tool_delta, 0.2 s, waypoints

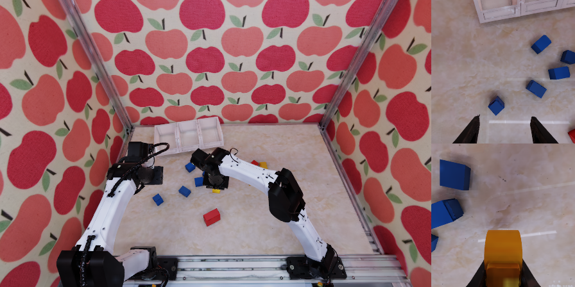R -13 803 427, 2 99 16, 99 1 -15, 31. L -260 698 419, 0 87 49, 100 0 -1, 56. Camera 883, -2 77 64, 100 2 0

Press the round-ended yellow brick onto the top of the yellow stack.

R534564468502499480488 L500500500500500500501
